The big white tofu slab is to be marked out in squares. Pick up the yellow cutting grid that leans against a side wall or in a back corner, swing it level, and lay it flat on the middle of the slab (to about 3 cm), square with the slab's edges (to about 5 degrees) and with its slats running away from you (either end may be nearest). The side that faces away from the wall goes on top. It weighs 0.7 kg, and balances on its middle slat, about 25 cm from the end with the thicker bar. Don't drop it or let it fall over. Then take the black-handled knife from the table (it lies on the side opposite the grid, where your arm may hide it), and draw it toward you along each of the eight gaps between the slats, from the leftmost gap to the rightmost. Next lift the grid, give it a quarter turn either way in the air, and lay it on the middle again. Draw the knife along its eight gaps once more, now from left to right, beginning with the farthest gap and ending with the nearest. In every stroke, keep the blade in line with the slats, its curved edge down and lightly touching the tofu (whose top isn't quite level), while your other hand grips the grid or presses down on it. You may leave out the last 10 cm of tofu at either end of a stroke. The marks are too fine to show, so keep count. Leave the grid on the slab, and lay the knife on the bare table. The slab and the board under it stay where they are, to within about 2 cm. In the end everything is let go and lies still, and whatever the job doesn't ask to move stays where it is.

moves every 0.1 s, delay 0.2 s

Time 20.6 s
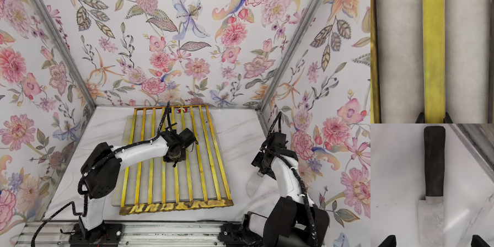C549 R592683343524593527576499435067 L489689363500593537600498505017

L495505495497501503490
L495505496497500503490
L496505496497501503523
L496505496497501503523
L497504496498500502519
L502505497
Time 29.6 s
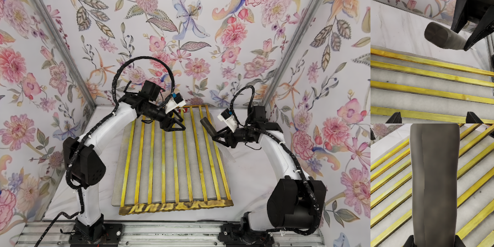C549 R531650365420552532550526583031 L499640375584554496511476404063

R473480501513483510490 L503479493505516485500
R479481500510486509490 L501482494503512488500
R482482501509488508490 L500484493502511489500
R483483500508489508490 L500484494502510489500
R483484499507489508490 L500484495502510489500
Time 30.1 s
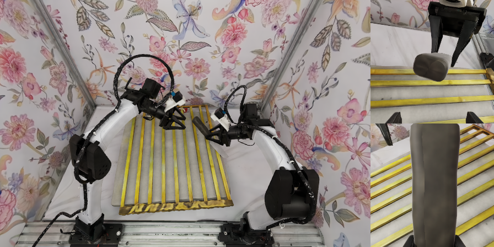C549 R524649366414545523535520592031 L500637374588546486495480402063

R483486499506490508490 L500486495502509489500
R485485500506491507490 L500486495502509490500
R486486500505492506490 L500486495501509490500
R488487500504493505490 L500485496501508490500
R490487500503494505490 L498487496500507491500
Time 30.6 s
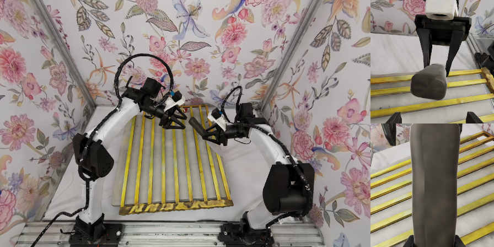C549 R520650367411542518527518595031 L501636373589542481486483402063

R492487499503495505490 L498489495499505492500
R493486498503496505490 L498488496499504492500
R493485497502496505490 L498489497499504493500
R493485497502496505490 L498489497499503493500
R493485497502496505490 L498490497499503494500
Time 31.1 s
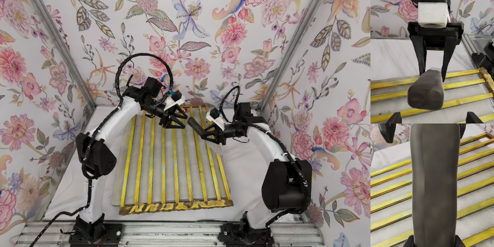C549 R519650367411542516525517595031 L501635373589539477482485403063

R494487497502497505490 L500493497500502496500
R496492497501498503490 L501495498500502497500
R498496498 L501497499
R499498499
hold
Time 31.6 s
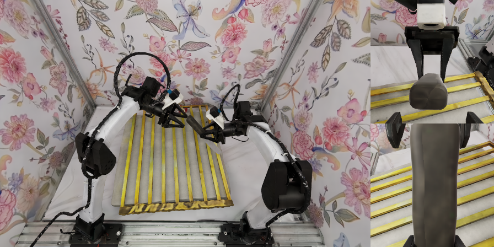C549 R517647367408538514521516596031 L500633372590534475479485403063

hold
L500502501
L500503500
L500502500
hold
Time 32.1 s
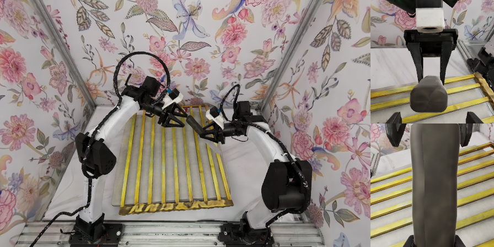C549 R517647367408537514521516597031 L500632372591534474478486404063

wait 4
L504503500
L509505499500499502500
L518508497501499503500
L523509497501499504500
L522506496502500503500
L520504497502499502494
L516505501502498501494
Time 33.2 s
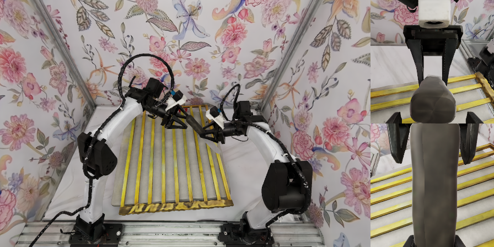C549 R517646367408537514521515597031 L505634370590536473477484404063

L514507503502498501500
L512505501502498501500
L512502501503498501500
L512503499
L512501498
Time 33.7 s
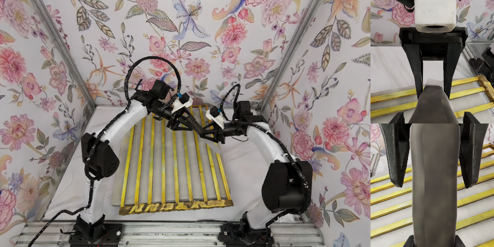C549 R517646367408537514521515597031 L509636370589537474478484404057

L511502499
L508500500
L505498500
L503498500
L503498500
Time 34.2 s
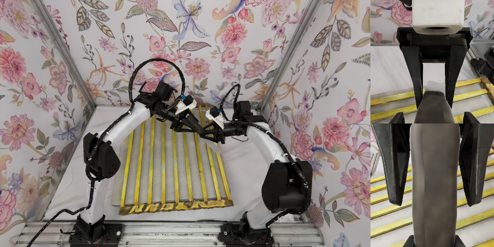C549 R517646367408537514521515597031 L512638370589537474479484404057

L503497500
L503497500
L502497499
L501497499
L500496499
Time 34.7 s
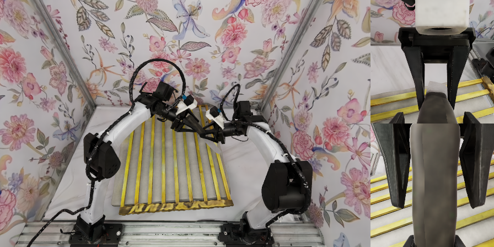C549 R517646367408537514521515597031 L513638370589538475479485403057

L499494499
L499494498
L499494498
L499494498
L499496498
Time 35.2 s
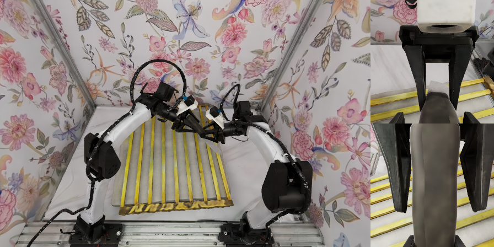C549 R517646367408537514521515597031 L513639370589538476480485403057

L500498499
hold
hold
hold
L500501500499500500460
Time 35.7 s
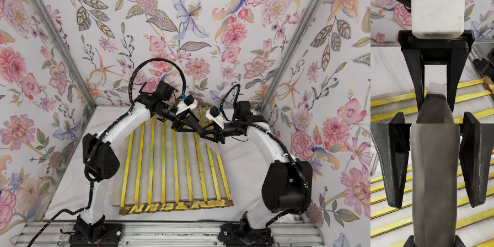C549 R517646367408537514521515597031 L513637370589538476480486403057

L500501500499500500460
L500501500499500500461
L500501501500500500468
L500501501500500500468
L500501501500500500468
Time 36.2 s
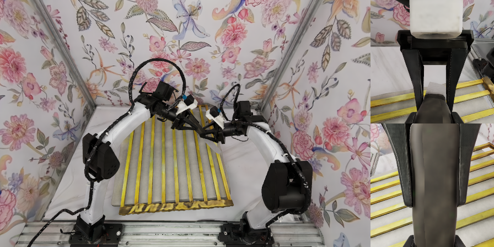C549 R517646367408538515521515596031 L513637370589538476480486403033

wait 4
R500500500500500500525
R500500500499500500525
R500500500499500500522
hold
hold
hold
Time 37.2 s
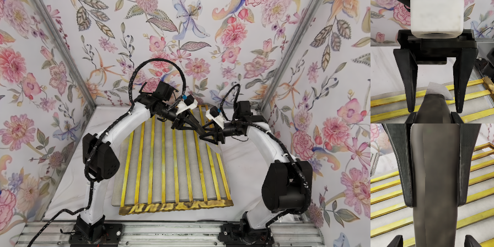C549 R517646367408538514521515596054 L513637370589538476480486403033

R508497499
R515494499
R528487498501500501508 L501498502502500498490
R539484498501500501508 L501495505505500498490
R532490497 L501495505506500498490
R525500501498499500500 L490489510512497496490
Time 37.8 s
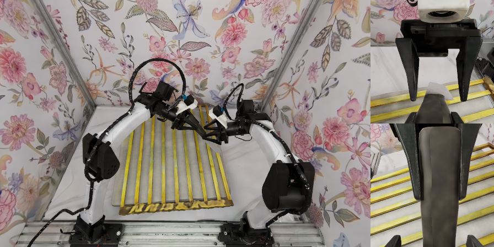C549 R521643366409538515522514597060 L513637370589538476480487403033

R519507504497499499500 L479484516520494494490
R516510513497500499494 L465480517525492493490
R515512519498501498494 L456470520530491491490
R510512515 L466466517528494492490
R509513517499501498494 L467472514529495492490
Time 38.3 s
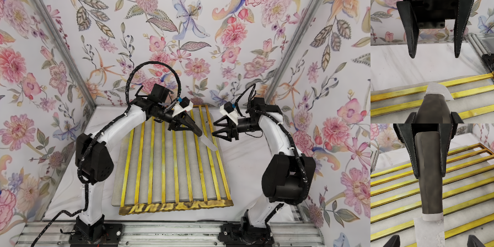C549 R531642369409538516522513597057 L505639373592538487486499401033

R509515520499502497494 L466481512529496494490
R509514520499503497500 L469490509523497496490
R510518524500503496495 L464489513526495496490
R511519526500504495495 L462489514529495497490
R511518525499504496500 L468490508525496497490
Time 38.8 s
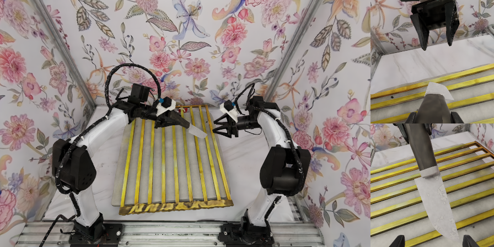C549 R531644374409539516522512597050 L494636377594534500492522403033

R511520526499504495494 L466489511526494499490
R511521529499504495494 L464491512528493500490
R511519526499504495500 L468492510524493500490
R511521528498504495494 L464494513525491502490
R511523529498504495494 L462495515526489503490
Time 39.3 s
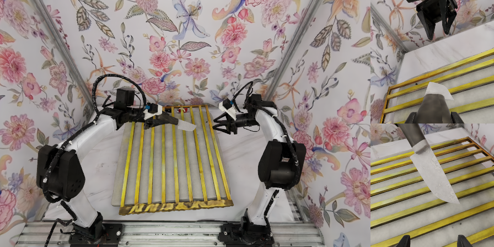C549 R533648381411541518524509597041 L481638380594531514499544410033

R510520526499504496500 L469494512522490503490
R510523528499504495494 L466495513523487505490
R510524530499505495495 L464495514525485507490
R510526535499505495492 L460498513525482509490
R510529536499505494494 L458498515524479511490
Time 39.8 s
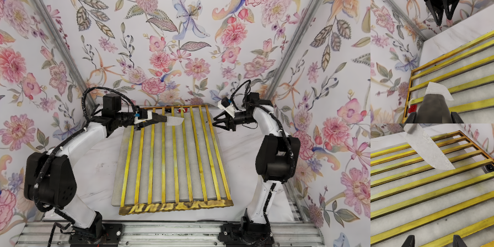C549 R534653389412544520526508596032 L468642384590530531507561421033

R511529536499505494491 L461497515523478513490
R511529536499505494494 L463498515522478515490
R511528534500506494492 L464500514521478516490
R510528533500506495495 L463501515520477518490
R509529532499505495493 L463504514518477519490
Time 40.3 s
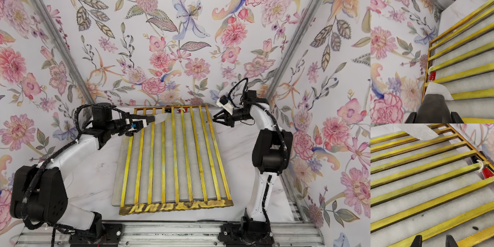C549 R537660401415547524530506595019 L456647386577533555513576437033

R509528534500505495495 L464504514517477520490
R508529533500505495494 L466505513516479520490
R507530529499505495500 L469505512515481519490
R506526524499504495500 L475501511514485515490
R505523521499504496500 L481498510512488512490
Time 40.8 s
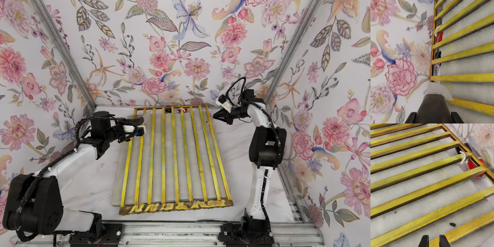C549 R539668412418550528534503594005 L444657388551540576507586450033

R504521517499503496500 L484494509511490509490
R504520516499503497500 L487493508511492508490
R504520515499503497500 L489494507510493506490
R503519513498503497500 L491494506508494505490
R503518511498503497495 L494493505507496504490
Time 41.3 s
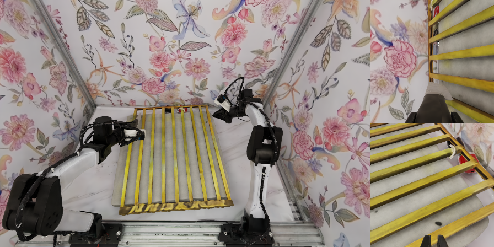C549 R540672417420552530536501593005 L440662389539542582501589454033

R503517511498502497495 L496493504506498502490
R503517510498502497500 L498496502504499501490
R504517509498502498500 L498497502504499501490
R504518506497502498500 L499495503504499501490
R503517505497502498500 L499494503504499501490
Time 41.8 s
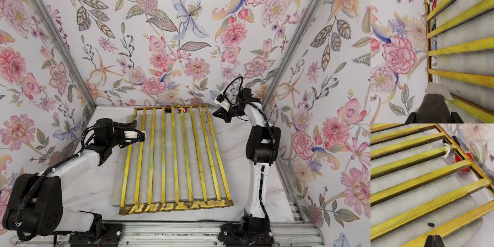C549 R540673419421553531537499593000 L439663389537542583500589455033

R503516505497502498500 L499492503505499501490
R503516505497502498500 L499493503505499501490
R503516505497502498500 L498493504505499501490
R503514504498502498500 L498492504504499500490
R502508503 L498493503503498500490
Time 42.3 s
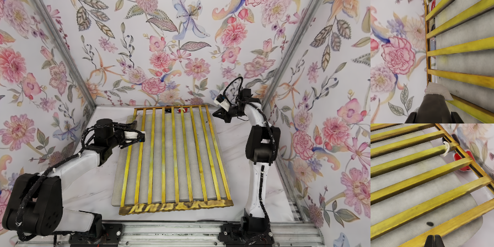C549 R540675420422554531537501593000 L439663389537542583499589455033

R501502502 L498495502
L498497502
L499497501
hold
hold
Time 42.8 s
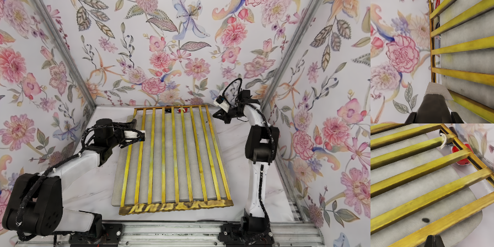C549 R541677421423555532539501592000 L439662390535540585500591458033

R499500498
R500501498
hold
hold
R500498499
R500498500
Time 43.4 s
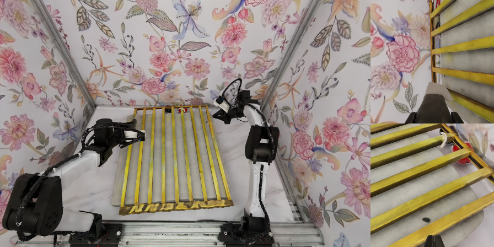C549 R541678421423555532539501592000 L438662390535540585500591458033

R500497500
R500497500
R500497500
R500497500
R500497500
R500497500
R500497500
R500497500
R500497500
R496500503
R492503506502500501500
R488509509
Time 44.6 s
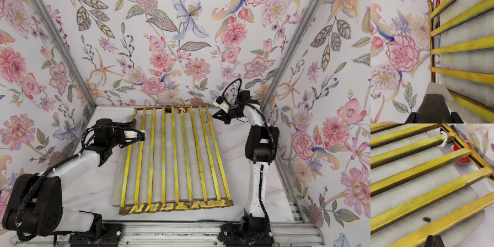C549 R541678420423555531539502592000 L438662390535540585500590457033

R485515510503500501500
R489524507
R494530504
R499524504
R501522504
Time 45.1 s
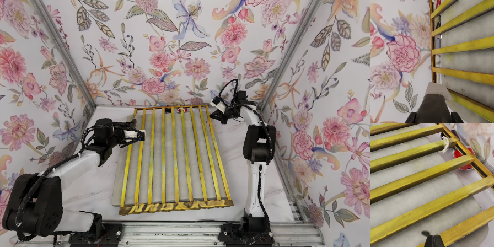C549 R536681422422554532537499593000 L438662390535540585500590457033

R502521503
R502524501
R502523501
R502522500497500500500
R502522499496501500500
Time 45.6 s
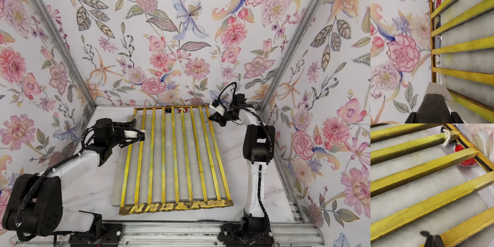C549 R536684422422553533538498593000 L438662390535540585500590457033

R502524498496501500500
R502523498496501500500
R502521498496501500500
R503520498495501500500
R503520498495501500500
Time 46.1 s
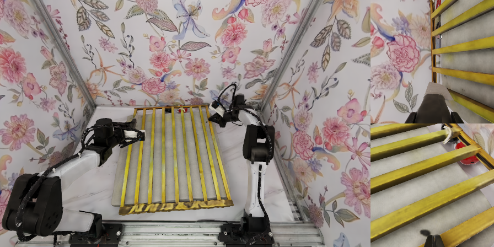C549 R536686422422553533538498593000 L438662390535540585500591457033

R502520498495501500500
R502520498495501500500
R502520498495501500500
R502520498496501499500
R502519498496501498500
R502518498496501497500
R502518497496501497500
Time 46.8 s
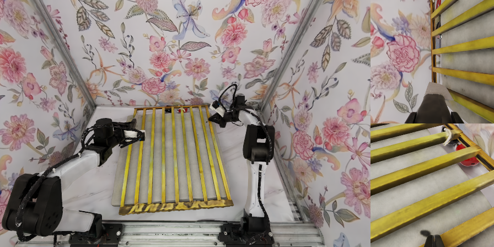C549 R536686422420551533537499593000 L438662390535540585500591457033

R502518498496501497500
R502519498496501497500 L501507502504496498490
R502519498496501496500 L501513504508492496490
R502518498496501496500 L501528498504493497490
R502518498496501496500 L498544492496495499490
R502518498496501496500 L495548483489496501490
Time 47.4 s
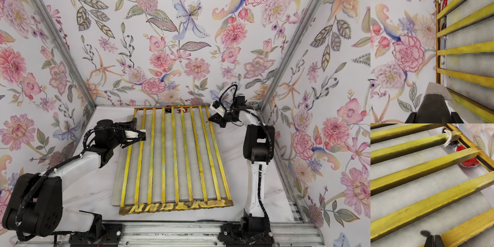C549 R536686422420550532537499593000 L440662390535535587503592462033

R502518498496501496500 L494546476485496502490
R502518498496501496500 L494540476486496502490
R502518498496501496500 L495536467486495502490
R502518498496501496500 L495538458486495503490
R502518498496501496500 L495539452486495503490
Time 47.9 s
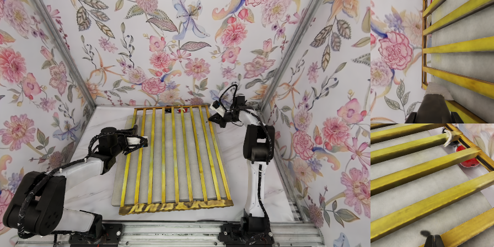C549 R536686422420550532537499593000 L440669385532539586504591458033

R502517498496501496500 L494540451486496503490
R502518498496501496500 L494540452485495504490
R502518498496501496500 L493541452484495505490
R502518498496501496500 L493541452484495506490
R502518498496501496500 L491542453484495506490
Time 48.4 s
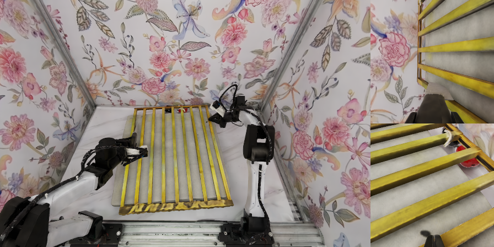C549 R536686422420550532537499593000 L441669372531539587505590457033

R502518498496501496500 L490542454484495507490
R502518498496501496500 L489541455484495508490
R502518498496501496500 L488539457484495508490
R502518498496502496500 L487536459485494509490
R502518498496502496500 L487532461486494509490
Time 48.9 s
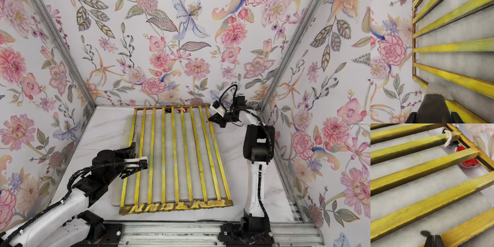C549 R536686422419550532537499593000 L443669356530541586503590456033

R502518498496501496500 L487529463487494509490
R502518497496501495500 L486527465488493509490
R502518498496501495500 L485524466489493510490
R502518498496501495500 L486520468490493510490
R502518498496502495500 L485517469491493510490
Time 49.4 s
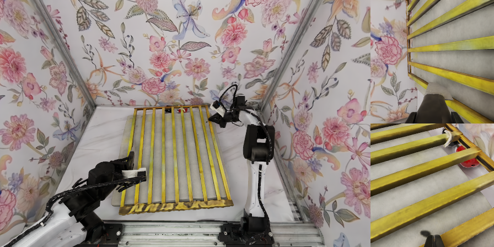C549 R536686422419550532537499593000 L443668343529544585502588453033

R502518498496502495500 L485517471491493510490
R502518498496501495500 L485518472491493510490
R502518498496501495500 L485518474491493511490
R502518498496501495500 L486518474491494511490
R502518498496502495500 L486517475492494510490
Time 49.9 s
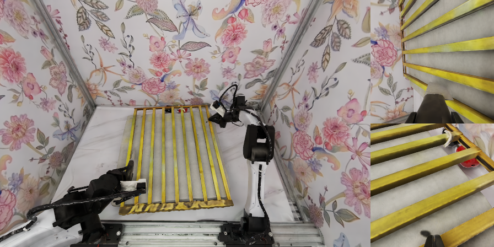C549 R536686422419550532537499593000 L445667333530548582499586450033

R502518498496502495500 L488516476492495510490
R502518498496501495500 L488516477492495509490
R502518498496501495500 L489515478492495509490
R502518498496501495500 L489515479492495509490
R502518498496502495500 L489514480492495508490
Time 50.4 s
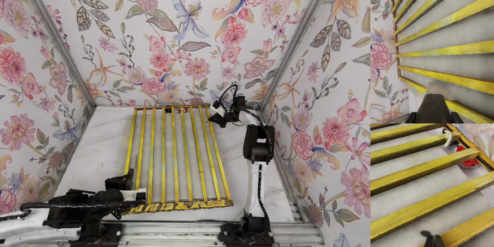C549 R536686422419550532537499593000 L447664322532554578497583445033

R502517498496502495500 L488515480491494508490
R502518498496501495500 L488515480491494508490
R502518498496501495500 L488517477489494510490
R502518498496501495500 L487518475488494510490
R502518498496502495500 L486518473487494510490
